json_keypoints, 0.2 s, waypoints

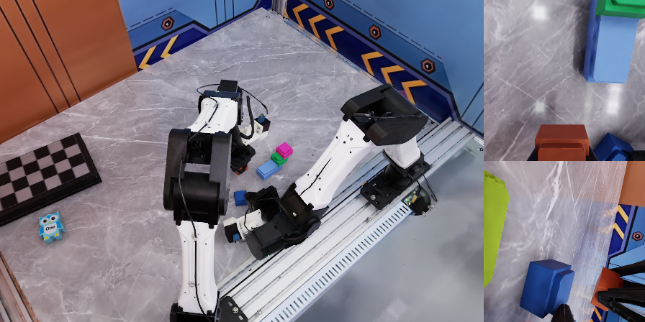R 190 21 33, 89 -4 -45, 46 2 89, 0. L 267 -2 55, -5 -16 -99, -100 -6 6, 29. Camera -190 347 892, 45 -36 -82, -63 -78 0
{"right": {"points": [83.2, 26.3, 87.3, 185.5, 21.1, 23.9, 194.6, 21.5, 41.7]}, "left": {"points": [272.2, 17.8, 173.5, 242.1, -3.4, 56.7, 291.1, -0.4, 53.9]}}

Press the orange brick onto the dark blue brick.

{"right": {"points": [83.3, 26.4, 87.5, 185.5, 21.1, 24.0, 194.6, 21.5, 41.8]}, "left": {"points": [253.2, 52.3, 178.7, 219.4, 28.0, 64.4, 256.0, 14.4, 63.2]}}
